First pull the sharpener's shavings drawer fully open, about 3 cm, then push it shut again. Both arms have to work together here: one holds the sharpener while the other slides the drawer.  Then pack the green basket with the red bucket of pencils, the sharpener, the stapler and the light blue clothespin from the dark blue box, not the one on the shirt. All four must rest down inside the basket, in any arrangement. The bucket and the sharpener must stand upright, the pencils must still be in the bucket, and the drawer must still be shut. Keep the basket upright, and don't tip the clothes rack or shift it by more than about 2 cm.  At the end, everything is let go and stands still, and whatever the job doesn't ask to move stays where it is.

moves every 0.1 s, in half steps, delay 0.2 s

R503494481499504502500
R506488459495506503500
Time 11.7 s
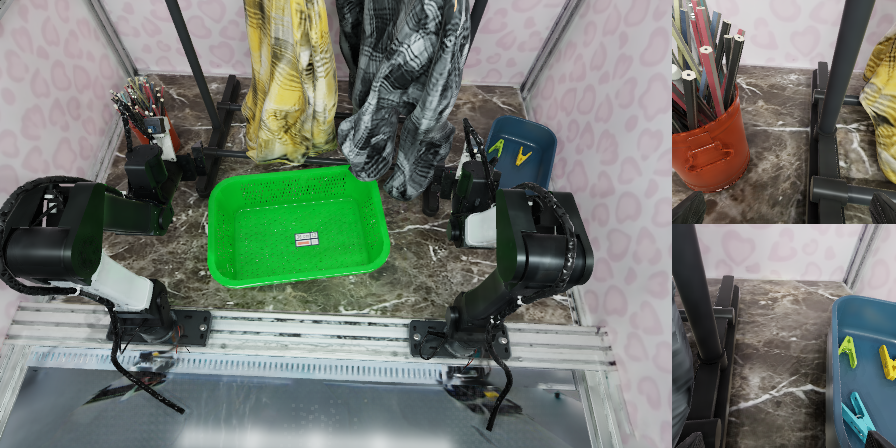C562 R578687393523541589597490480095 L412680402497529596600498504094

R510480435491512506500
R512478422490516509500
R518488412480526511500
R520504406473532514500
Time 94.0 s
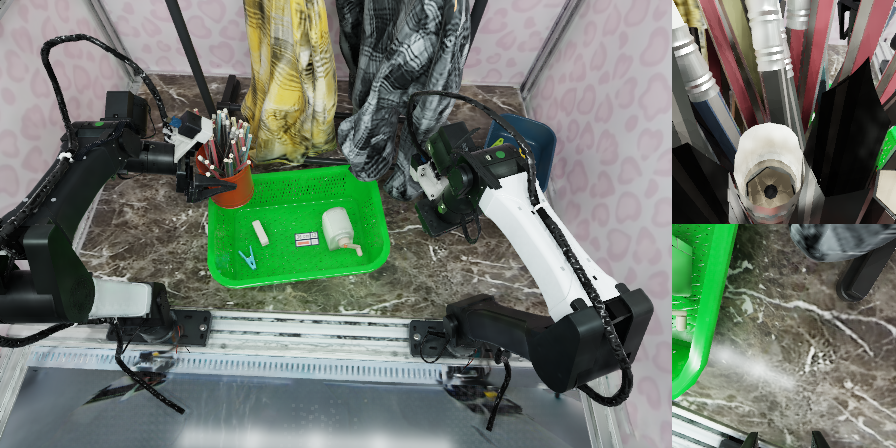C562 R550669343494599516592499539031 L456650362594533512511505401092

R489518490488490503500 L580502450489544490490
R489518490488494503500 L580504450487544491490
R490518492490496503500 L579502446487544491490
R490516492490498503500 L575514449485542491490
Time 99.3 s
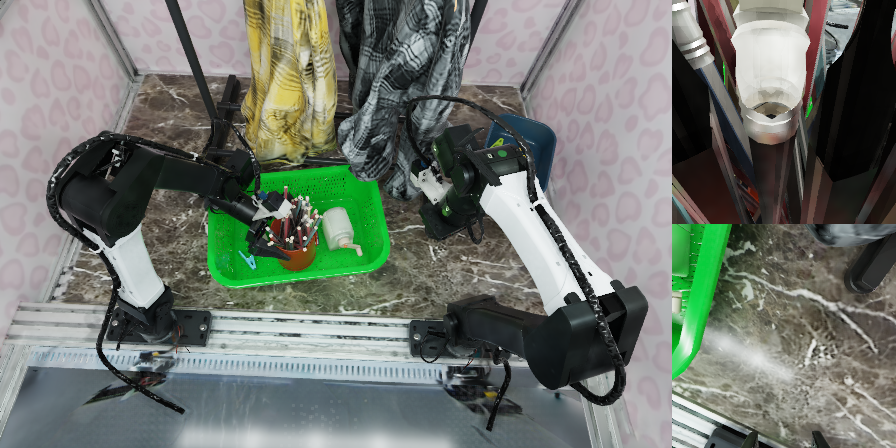C562 R550672341493599511589502545031 L483689343586531460458498409094

L442486532517502518500
L451452525515504510500
L461422519512504505500
L467392515509500502500
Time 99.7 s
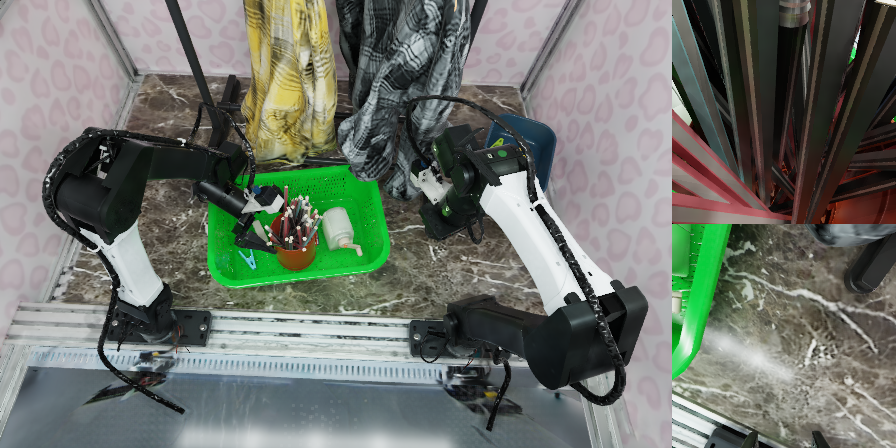C562 R550672341493599511589502545031 L475690347582544462460497409094

L465374516506494498500
L455384516503488497500
L450400515499484498500
L448418516498482499500
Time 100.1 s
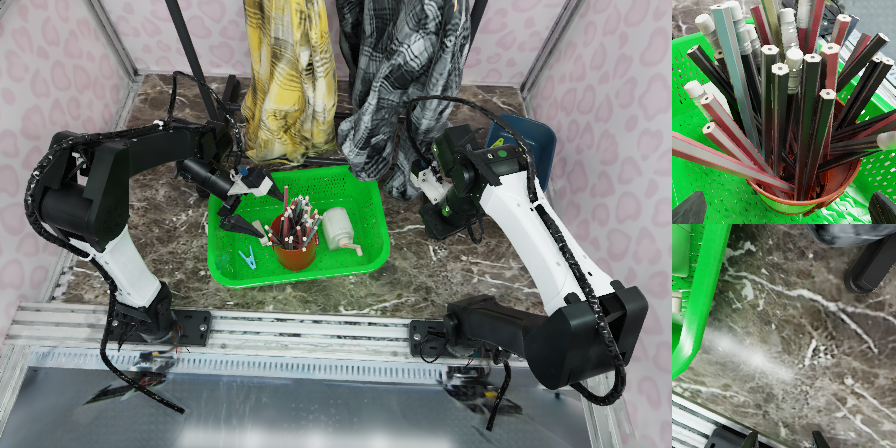C562 R550672341493599511589502545031 L469676351581548465460500408094

L451424517499482498500
L468442511503488495500
L485458504505494495500
L496472499505498497500
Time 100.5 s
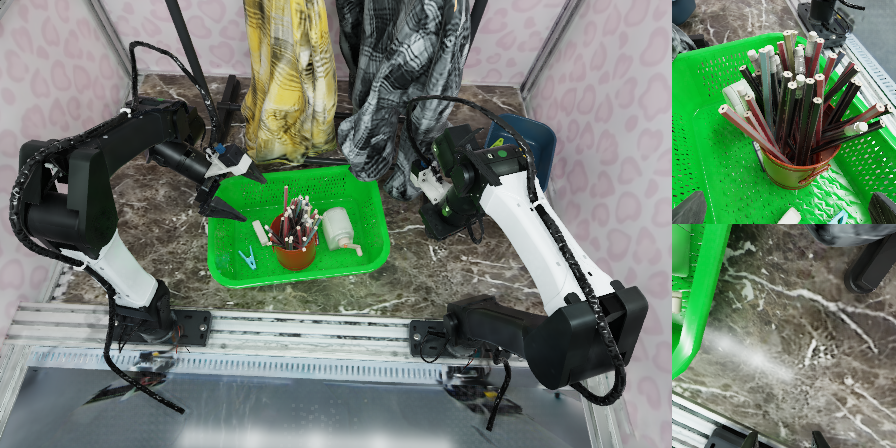C562 R550672341493599511589502545031 L462667354583548471468498405094

L499476502507498496500
L500476506507498496500
L502476506509498495500
L502478506509498495500
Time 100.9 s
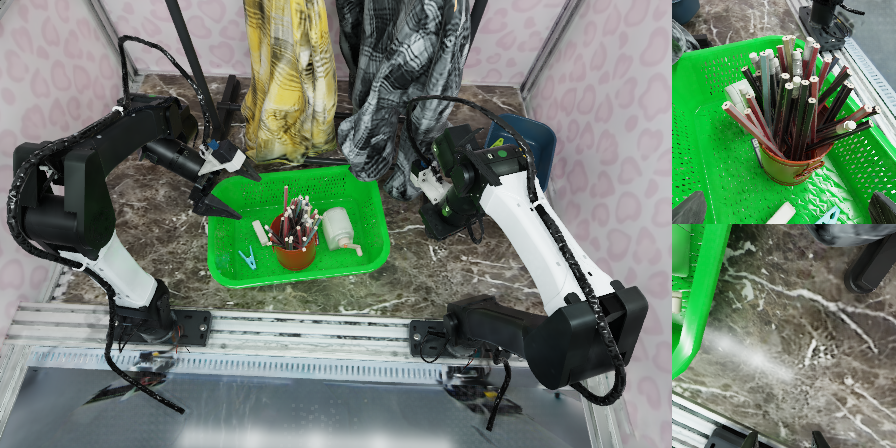C562 R550672341493599511589502545031 L460665354583548472470496405094

L502484506505498497500
L502492506
L502498506
hold
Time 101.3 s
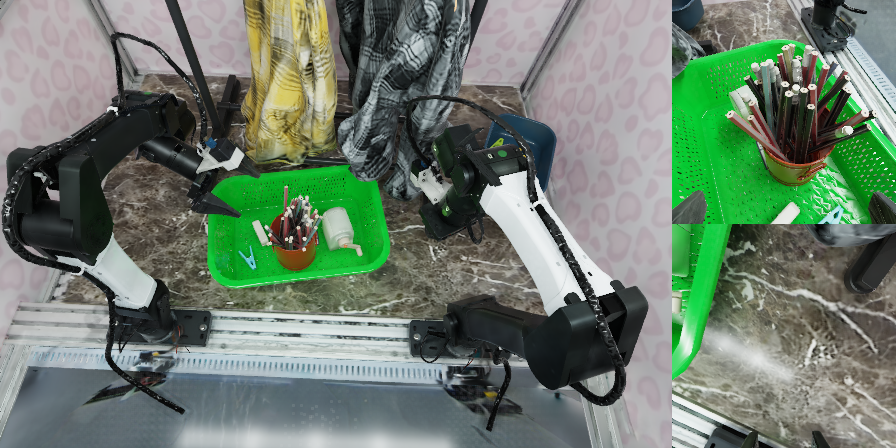C562 R550672341493599511589502545031 L460662354584548474470500404094

hold
hold
hold
hold
hold
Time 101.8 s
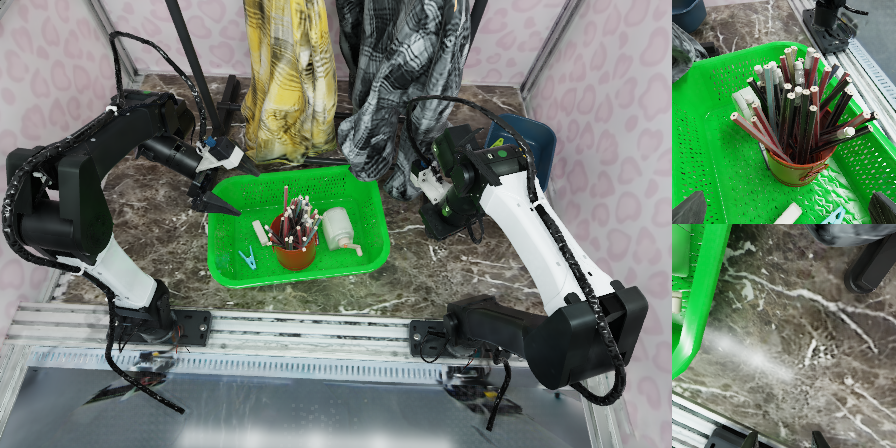C562 R550672341493599511589502545031 L460662355584548475471501404094

hold
hold
hold
hold
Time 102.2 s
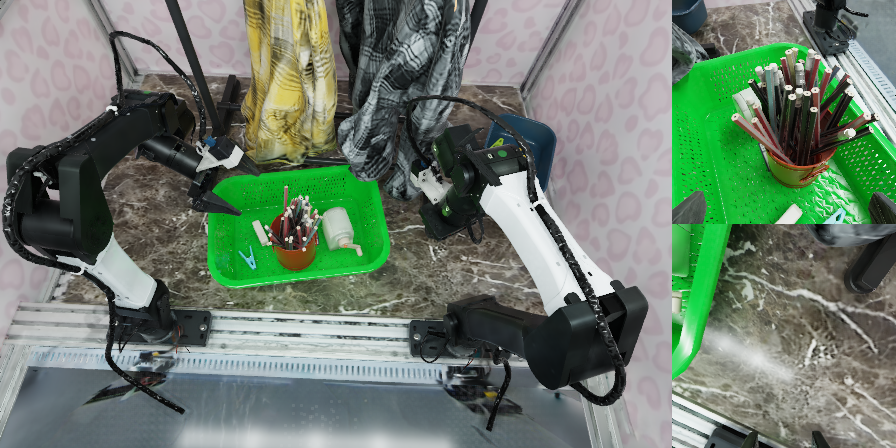C562 R550672341493599511589502545031 L460662355585547475471500404094

hold
hold
hold
hold
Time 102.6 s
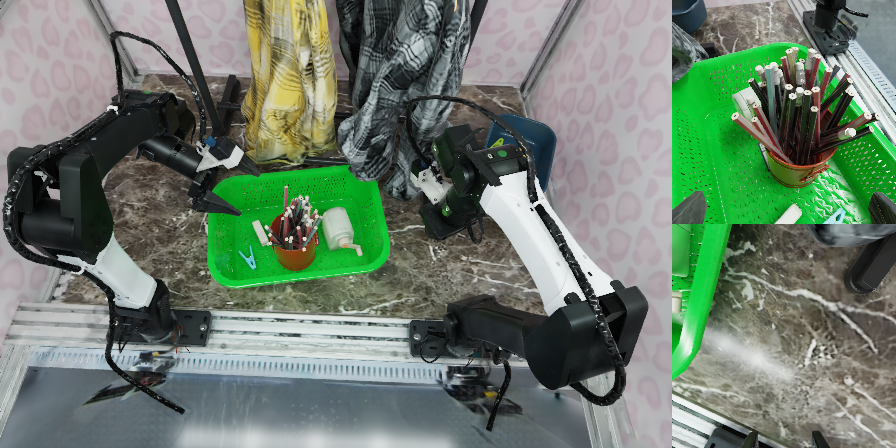C562 R550672341493599511589502545031 L460662355584547475471500404094

hold
hold
hold
hold
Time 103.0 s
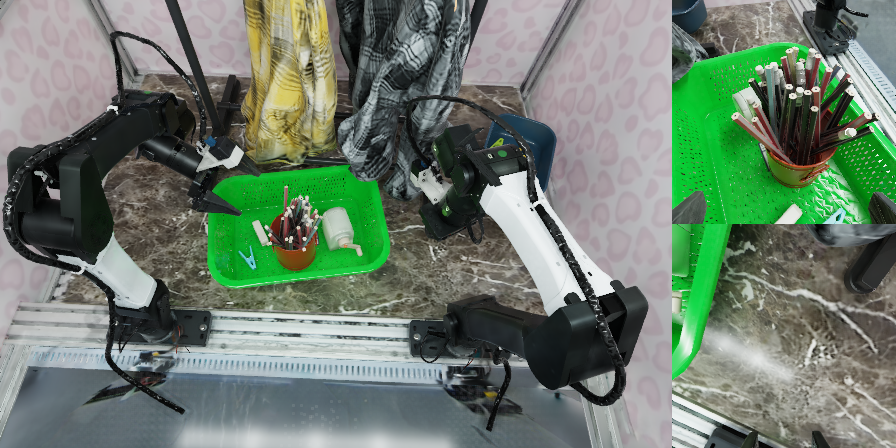C562 R550672341493599511589502545031 L460662355584547475471500404094

hold
hold
hold
hold
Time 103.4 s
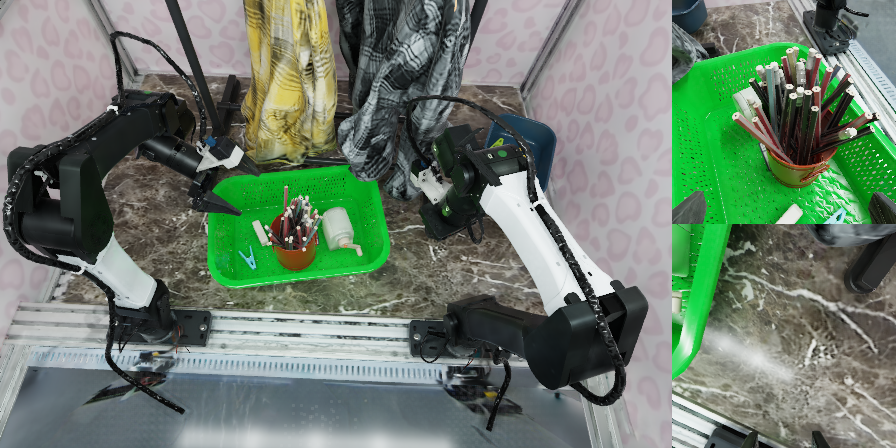C562 R550672341493599511589502545031 L460662355585547475471500404094

done
